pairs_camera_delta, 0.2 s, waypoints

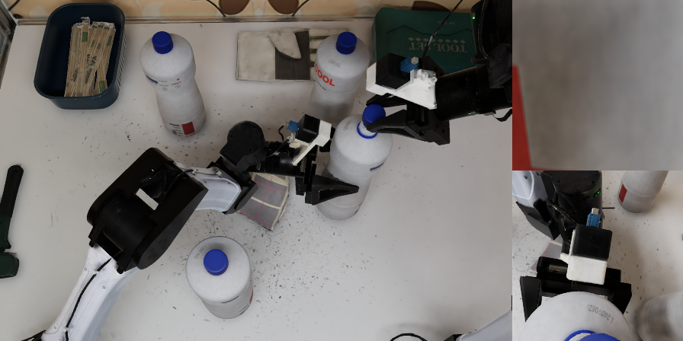R 170 -78 665, -73 14 67, 9 -95 30, 30. L 160 -7 787, 98 12 -18, -19 86 -48, 77. Camera 854, -1 -40 -92

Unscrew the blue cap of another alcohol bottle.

R: position x=-9 y=+13 z=-22 rotation rx=-5.3 ry=-11.1 rz=+1.2 grip=-16 | L: position x=+3 y=+3 z=-4 rotation rx=+3.6 ry=+2.8 rz=-0.8 grip=-18
